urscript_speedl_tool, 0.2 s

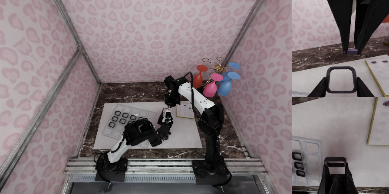R 132 737 474, -12 99 2, 98 12 -15, 12. L 107 792 453, 16 2 99, 98 11 -16, 47. Camera 887, -4 79 61, 100 5 0

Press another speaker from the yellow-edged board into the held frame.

speedl(in_tool([-0.007, -0.014, 0.026, 0.00, 0.00, 0.00]), a=5) # right
rq_move(255) # right
speedl(in_tool([0.001, -0.002, 0.001, 0.00, 0.00, 0.00]), a=5) # left
rq_move(245) # left
